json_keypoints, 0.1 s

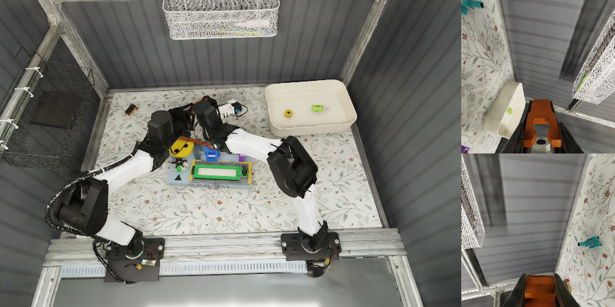R 474 41 221, 96 12 -25, -25 -9 -97, 28. L 428 96 230, 88 -42 -22, 26 5 96, 31. Camera -182 -48 959, 50 1 -86, -3 -100 -3
{"right": {"points": [359.1, 26.5, 251.6, 480.2, 42.6, 244.2, 468.5, 38.5, 198.0]}, "left": {"points": [322.3, 145.7, 255.8, 435.0, 97.1, 254.5, 421.7, 94.5, 205.1]}}

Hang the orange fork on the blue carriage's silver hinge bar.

{"right": {"points": [359.1, 26.6, 251.5, 483.5, 43.8, 257.4, 465.1, 37.4, 184.8]}, "left": {"points": [322.3, 145.7, 255.8, 430.9, 96.3, 239.5, 425.7, 95.3, 220.2]}}
